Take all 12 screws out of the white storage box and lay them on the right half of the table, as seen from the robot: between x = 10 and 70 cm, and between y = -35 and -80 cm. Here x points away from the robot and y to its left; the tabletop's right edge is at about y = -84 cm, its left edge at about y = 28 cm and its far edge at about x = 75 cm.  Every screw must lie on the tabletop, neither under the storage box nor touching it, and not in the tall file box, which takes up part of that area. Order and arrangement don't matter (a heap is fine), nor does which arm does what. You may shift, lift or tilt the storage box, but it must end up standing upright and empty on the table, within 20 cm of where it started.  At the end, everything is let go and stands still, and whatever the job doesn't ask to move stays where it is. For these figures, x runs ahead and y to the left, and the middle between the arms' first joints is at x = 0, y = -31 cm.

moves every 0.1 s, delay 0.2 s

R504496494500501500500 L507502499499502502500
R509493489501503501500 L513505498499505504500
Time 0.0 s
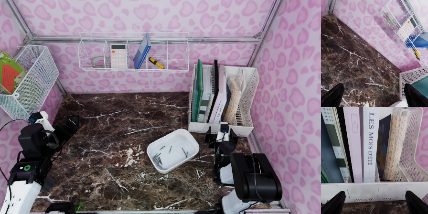C551 R566693372520513597598493481092 L405656357509536593572433519092

R516486479501506501500 L525509495498509508500
R521483472501507502500 L531512493498511511500
R516489477500506502500 L523510494498508510500
R515496479498505503500 L523511494498508512493
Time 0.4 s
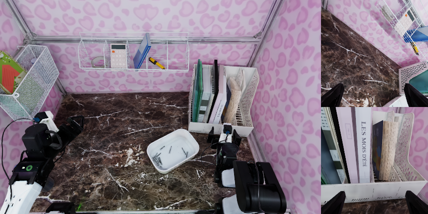C551 R570689368524510597597493477093 L411658356514537592575435515092

R514504480495505504500 L526513493498509514493
R514503479495505504500 L528514493498510514500
R512501481496504504500 L529516493497510514493
R509506484495503504500 L529517494497509515493
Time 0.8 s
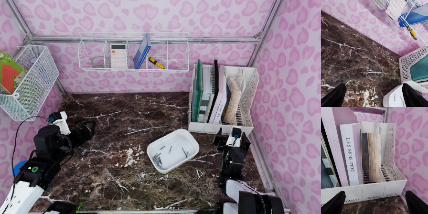C551 R576682361531506595595495469093 L422660354523540589582443505086

R508511487494502504500 L528516495498509514500
R505511490495501504500 L530516495498509515492
R503511493495501503500 L530514495498509515492
R501509495496500503500 L529511495499509514500
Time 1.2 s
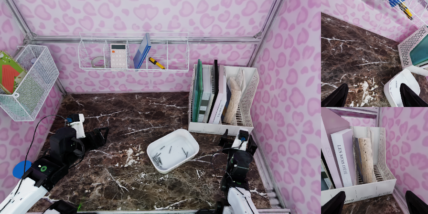C551 R580679356535506593594496465093 L434665351530546583588453494078

R500507496497500503500 L531508495500509514492
R500506498 L532504496501509513492
R499504499 L532502497502510512500
R499503499 L532503497501510512492
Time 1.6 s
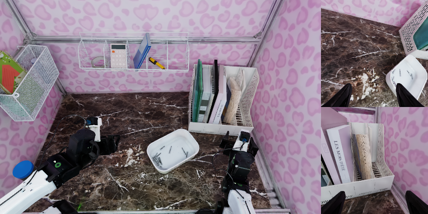C551 R580680354536509593593496464093 L446672348534555577592465485066

L534503497501510512492
L535502497502510512500
L535504497501511512494
L535506497501511512494
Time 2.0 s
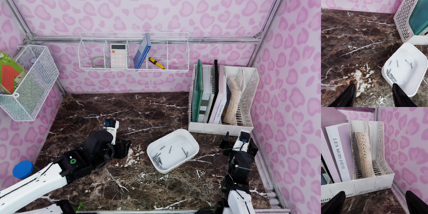C551 R580681354536511593593497464093 L458676346537561570593475473057

L534505497501511512500
L536506495501512512500
L537507495500512513500
L534506496500511512500
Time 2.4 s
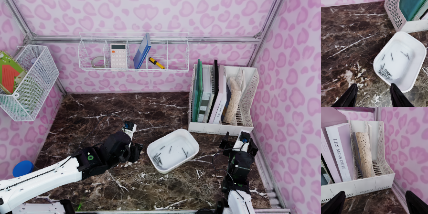C551 R580681354536511593593498464093 L471680344539566564591485461051

L535508495500512513495
L535509494500513514495
L533509494500512513500
L534511494499513514500
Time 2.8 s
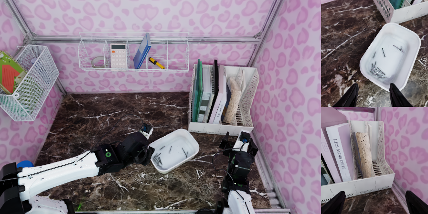C551 R580681354536511593593498464093 L483683342539572558586494449048

L534512493498514514500
L531511493498513513500
L532513490498515514500
L533515489497516515500
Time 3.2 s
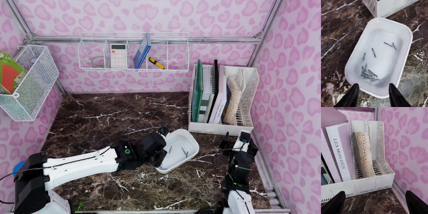C551 R580681354536511593593498464093 L496687340537577552579503439047

L529513490497514514500
L529516490497515515500
L525516489496515515500
L525515490497514514500
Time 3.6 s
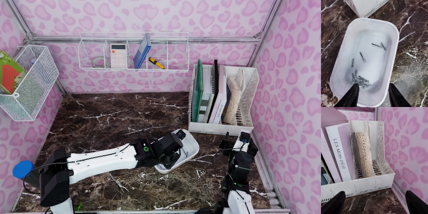C551 R580681354536511593593498464093 L507690339535582545569510429047

L519515489497513514500
L514514489497512513500
L511512491497510511500
L508511492497509510500
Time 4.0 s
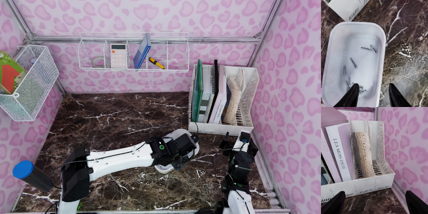C551 R580681354536511593593498464093 L517694337532586539559515420047

L503509493497506508500
L502508493498505507500
L503508493498504506500
L506508493499503505500
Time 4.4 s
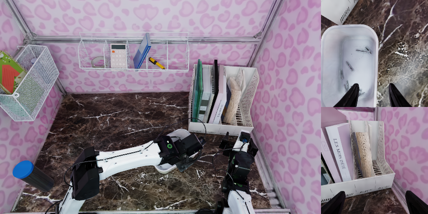C551 R580681354536511593593498464093 L520695336529589536553517417047

L507509494499503504500
L507510494499503504500
L504508496499502504500
L502506497499502503500
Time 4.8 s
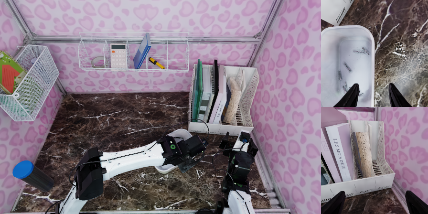C551 R580681354536511593593498464093 L522696335528589535551517416047

L500505496499502503500
L500504497499502503500
L499504497499502503500
L500504497499502503500
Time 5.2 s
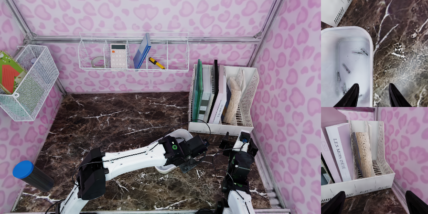C551 R580681354536511593593498464093 L523697335528590535550517415047

L500505497
L500504497
L499503498
hold
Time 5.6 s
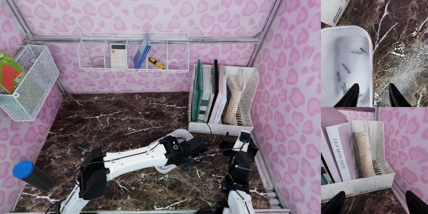C551 R580681354536511593593498464092 L523698335526590534549518415047

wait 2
L499506506500498500500
L498513512500497500500
L497527515500496500500
L497536515500497499500
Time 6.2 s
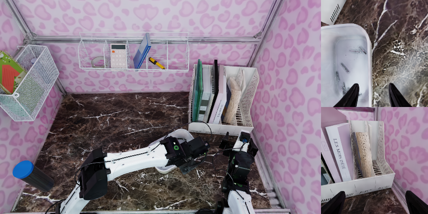C551 R580681354536511593593498464092 L523698334525591533548518414047

L495539515500497499500
L498530513501497499500
L502522512501498497500
L503517510502499496500
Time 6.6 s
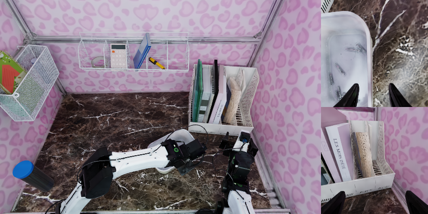C551 R580681354536511593593498464092 L521708336523592533549518415047

L500518509501499497500
L498517509
L499514509
L499511509
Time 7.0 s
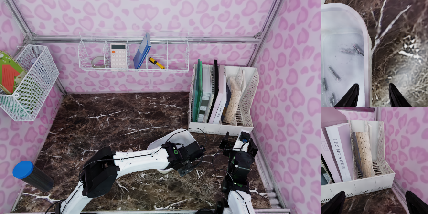C551 R580681354536511593593498464092 L521713337524591533549518415047

L498513508
L497514507
L496516507
L496514507
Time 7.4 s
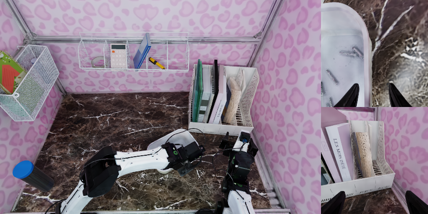C551 R580681354536511593593498464092 L522715338526591534550517415047

L496511506
L497507506
L497506506
L497506506
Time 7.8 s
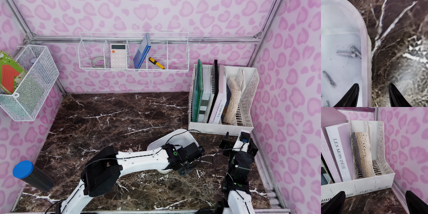C551 R580681354536511593593498464092 L522717338525591533550518415047

L496506506
L496505505
L497504502
hold
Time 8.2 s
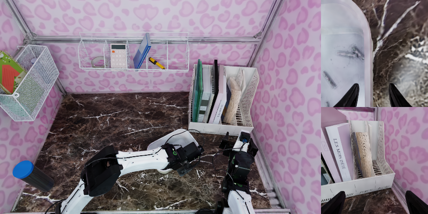C551 R580681354536511593593498464092 L521718339525591534550517415047

hold
hold
hold
L500500499500500501460
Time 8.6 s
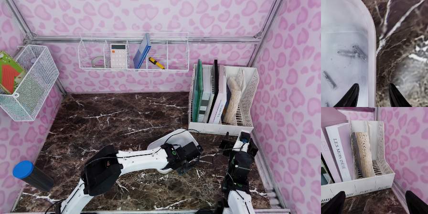C551 R580681354536511593593498464092 L521719340525591534551517416047

L500500499500500501460
L500500499500500501475
hold
hold
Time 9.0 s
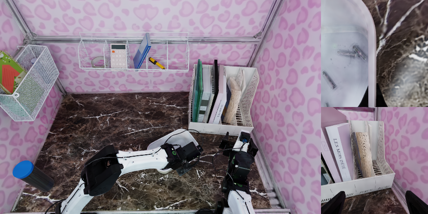C551 R580681354536511593593498464092 L521719340525591534551517416004

hold
hold
L500493500
L499487500
L499476501
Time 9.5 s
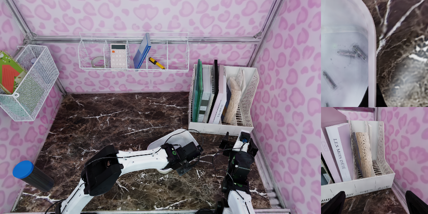C551 R580681354536511593593498464092 L521719340525591534551517416004

L500466501
L502468502
L503474502502499497497
L501481502502499497497
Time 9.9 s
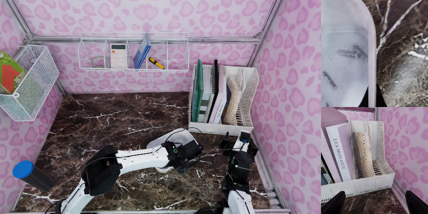C551 R580681354536511593593498464092 L520716340522592533550518415004

L502481502502499496497
L504481503503500496497
L504481503503500495497
L504481503503500495497
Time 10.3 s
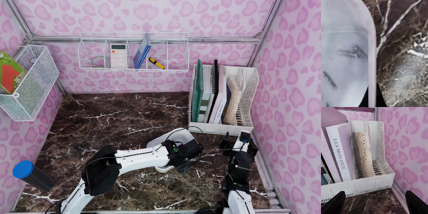C551 R580681354536511593593498464092 L520715339521592532550518415004

L504481503503500496497
L504483503502499496497
L503490502502500497497
L502496502
L502499502
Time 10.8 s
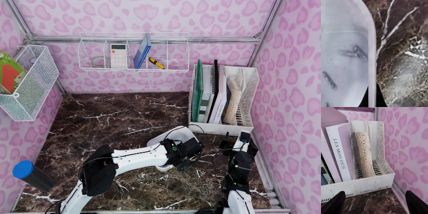C551 R580681354536511593593498464092 L520711340524591533550518415004

hold
hold
hold
hold
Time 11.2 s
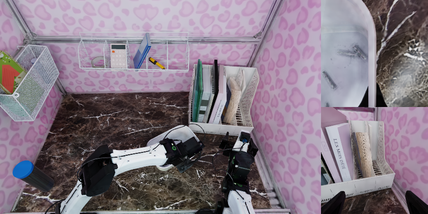C551 R580681354536511593593498464092 L521710340525591534551518416004

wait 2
L499502500
L500498498497498499497
L501494496495496498497
L504487493490493495497
L507480490486491492497
L510475487482488489497
L509475485480486488497
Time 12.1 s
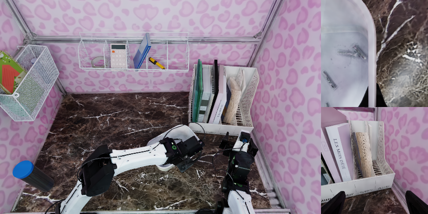C551 R580681354536511593593498464092 L522708340527591533554514417004

L508476485478484487497
L509476486478484486497
L510474487478483485497
L513471488479483483497
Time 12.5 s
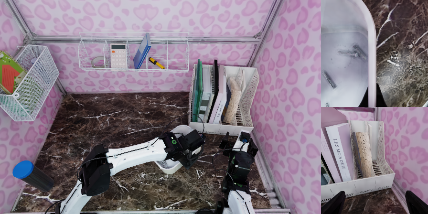C551 R580681354536511593593498464092 L526700337535591524565495424004

L515469490480483482497
L517468492481483481497
L519468496483483479497
L521468498484483477497
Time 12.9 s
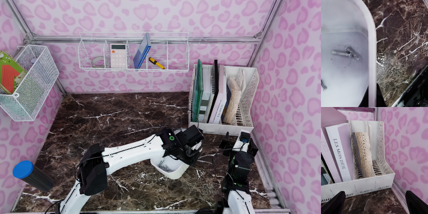C551 R580681354536511593593498464092 L529694335543589515575474439004

L521470501485483476497
L519475504485484476497
L519479507485485475497
L518481511486486474497
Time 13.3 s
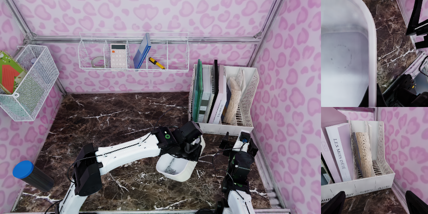C551 R580681354536511593593498464092 L533687335557581514577453457004

L517480513487487472497
L517477515489488470497
L516475515490490468497
L516473515491492467497
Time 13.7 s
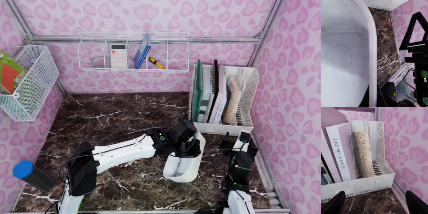C551 R580681354536511593593498464092 L535686338569571516572435476004

L513471513492495465497
L511470511493497464497
L507465507494500463497
L506459504494502462497
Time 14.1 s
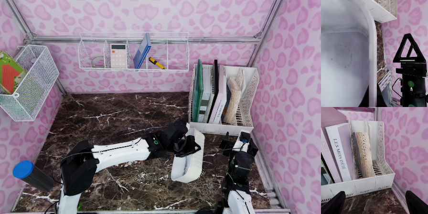C551 R580681354536511593593498464092 L536686343581555521557419490004

L504456501495503463497
L502454499497504463497
L500458498498505465497
L499464497498505467497
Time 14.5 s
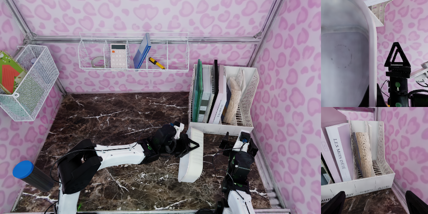C551 R580681354536511593593498464092 L535685346592534522535406500004

L498475497498505470497
L498488497498505475497
L499501497498505480497
L499504496499505487497
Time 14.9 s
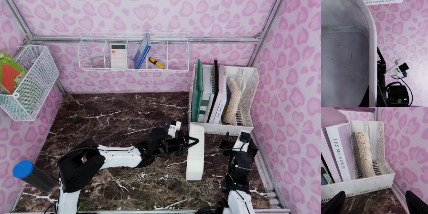C551 R580681354536511593593498464092 L534677346597508522508400502004

L498503496499505488497
L497501496500505487497
L497505497499505487497
L496511497499505488497
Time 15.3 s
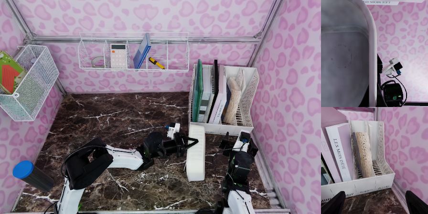C551 R580681354536511593593498464092 L534677346597497522496400504004

L496512496498505490497
L496509495499505492497
L497506495500504494497
L498506495500504496497
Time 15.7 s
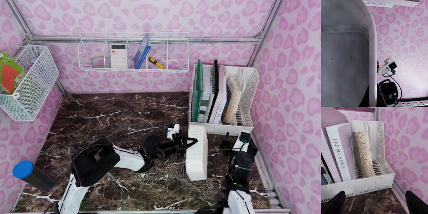C551 R580681354536511593593498464092 L533678347597488522486401506004

L499509495500504498497
L499513496500504499497
L500513496500504500497
L499509497
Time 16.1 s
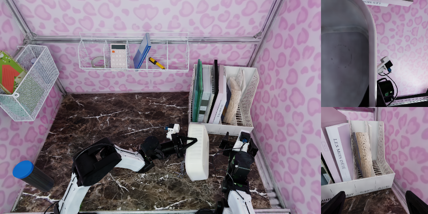C551 R580681354536511593593498464092 L532677347596483521482402506004

L500502498
L500497499
L500497499
hold
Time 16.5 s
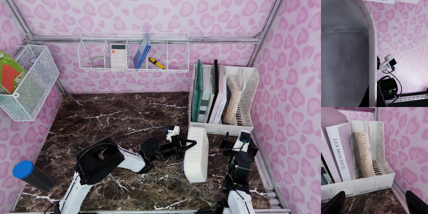C551 R580681354536511593593498464092 L532680346597484518483402507004

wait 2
L500491501500499502497
L499484501500499504497
L496480502502499509497
L491473502504499514497
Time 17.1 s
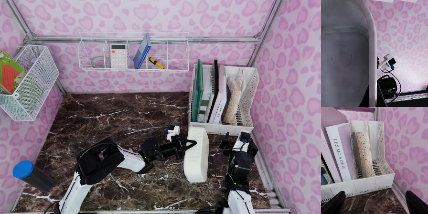C551 R580681354536511593593498464092 L532680346597484518483402507004

L486477502507500519497
L484489502508500524497
L483506501507500529497
L483518500506501532497
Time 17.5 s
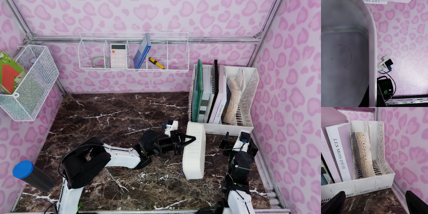C551 R580681354536511593593498464092 L530672347598493519493400503004

L481521499505501533497
L480517500506502531497
L478510500508502530497
L476507500509502530497
